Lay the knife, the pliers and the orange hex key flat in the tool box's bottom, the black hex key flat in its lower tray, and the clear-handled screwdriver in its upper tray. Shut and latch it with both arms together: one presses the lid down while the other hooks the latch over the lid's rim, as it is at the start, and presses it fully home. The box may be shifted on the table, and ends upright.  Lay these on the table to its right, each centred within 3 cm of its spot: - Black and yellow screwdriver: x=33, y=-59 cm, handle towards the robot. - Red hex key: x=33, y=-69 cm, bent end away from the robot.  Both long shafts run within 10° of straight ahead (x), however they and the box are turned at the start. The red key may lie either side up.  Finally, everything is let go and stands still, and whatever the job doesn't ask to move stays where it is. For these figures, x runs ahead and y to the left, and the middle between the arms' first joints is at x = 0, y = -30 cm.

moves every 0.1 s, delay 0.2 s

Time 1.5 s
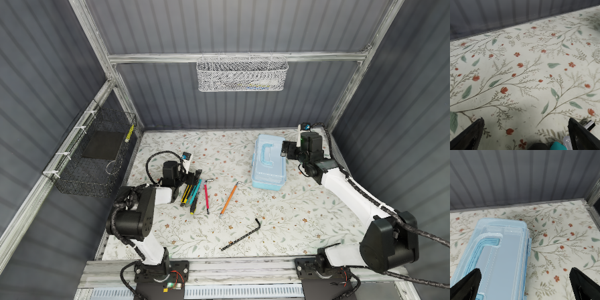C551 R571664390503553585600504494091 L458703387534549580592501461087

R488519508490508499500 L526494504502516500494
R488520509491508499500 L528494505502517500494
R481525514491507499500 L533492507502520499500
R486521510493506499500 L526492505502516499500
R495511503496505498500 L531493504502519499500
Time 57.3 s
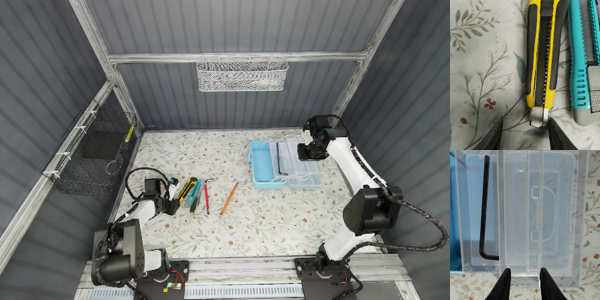C551 R584676380500593536600500500028 L437719346516589543594500466046

L500498502
L500498502
L500498501
L500498501
L500498501
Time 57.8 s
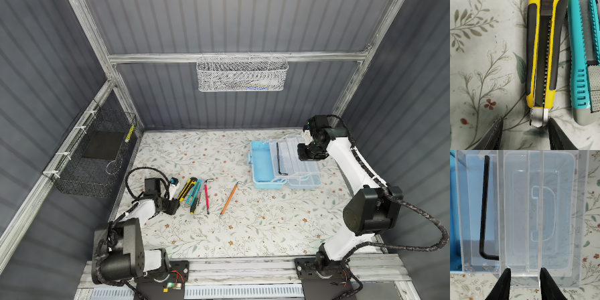C551 R584676380500593536600500500028 L437719346516589542594499465046

L500498502
L500498502
L500498502
L500499501
L500499501
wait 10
L507499500502505499495
L514499498504509498495
L513499498504508498500
L512501497502506498500
L511504500500504498500
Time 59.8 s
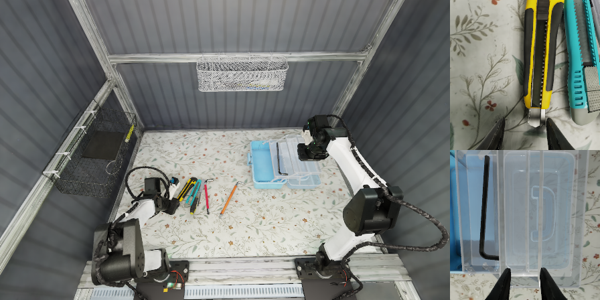C551 R584676380500593536600500500028 L438717347518588545592501462041

L511505504499503498500
L509505504499502498500
L508505506
L507502509
L508501511
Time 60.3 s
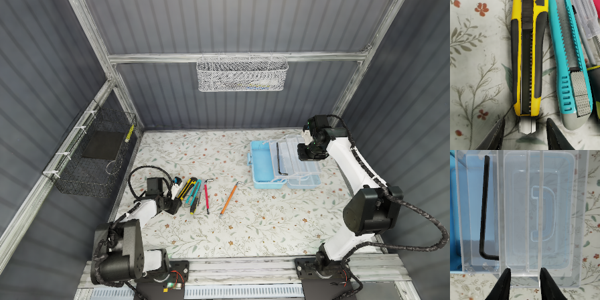C551 R584676380500593536600500500028 L440718348520588544591501458041

L507502511
L506502511
L505503510
L504503509
L503503506
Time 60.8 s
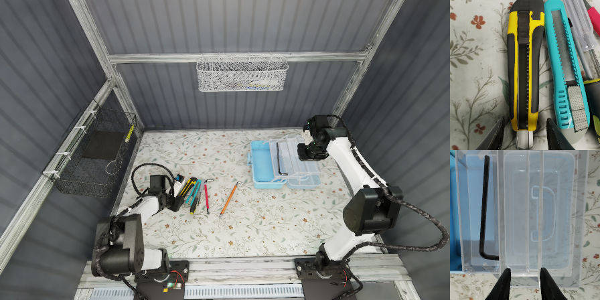C551 R584676380500593536600500500028 L443718351521587544590500457041

L502503503
L501503502
L501503502
L501502502
hold
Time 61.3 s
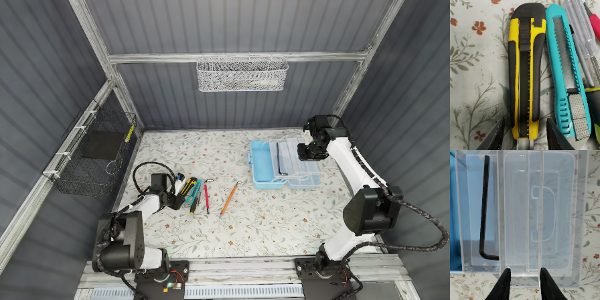C551 R584676380500593536600500500028 L443718353521587544591500458041

hold
hold
hold
hold
L500501499500501500460
L500501499500501500460
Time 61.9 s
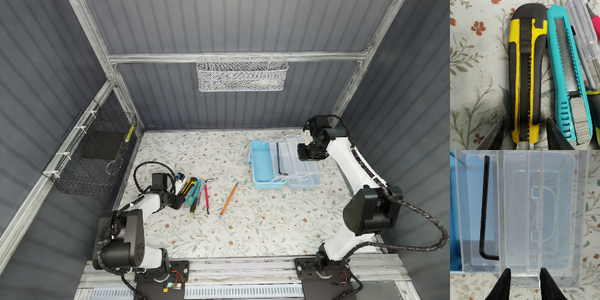C551 R584676380500593536600500500028 L443718353521587544591499458041

L500500499500501500474
L500500499500500500474
L500500499500500500474
L500486499
L500471499
L506455501
L513444503500499499490
